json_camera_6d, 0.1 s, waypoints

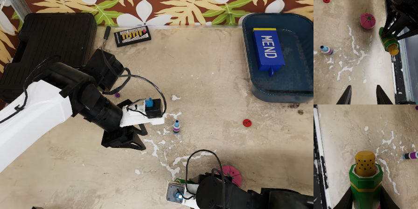R 89 206 576, -42 8 90, 20 -96 19, 39. L -36 84 568, 61 54 58, -5 76 -65, 38. Camera 703, -4 -47 -88
{"right": {"position": [0.089, 0.206, 0.576], "rotation": [-0.882, -0.261, -0.392, 0.202, -0.962, 0.186], "gripper": 0.039}, "left": {"position": [-0.036, 0.084, 0.568], "rotation": [0.792, -0.367, -0.488, -0.051, 0.757, -0.652], "gripper": 0.038}}

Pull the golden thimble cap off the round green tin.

{"right": {"position": [0.062, 0.176, 0.565], "rotation": [-0.746, -0.424, -0.514, 0.396, -0.903, 0.169], "gripper": 0.028}, "left": {"position": [-0.032, 0.082, 0.570], "rotation": [0.775, -0.379, -0.506, -0.058, 0.754, -0.654], "gripper": 0.038}}
